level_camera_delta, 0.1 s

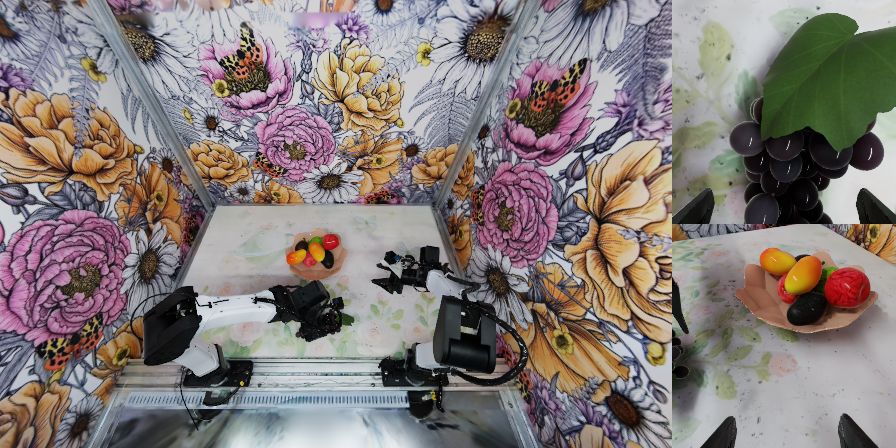R 149 761 415, -85 42 33, 37 1 93, 63. L -49 840 280, 39 92 10, 25 0 -97, 92. Camera 889, 0 76 65, 100 0 0

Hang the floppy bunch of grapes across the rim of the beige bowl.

R500500500500500500501 L513527504501500498501
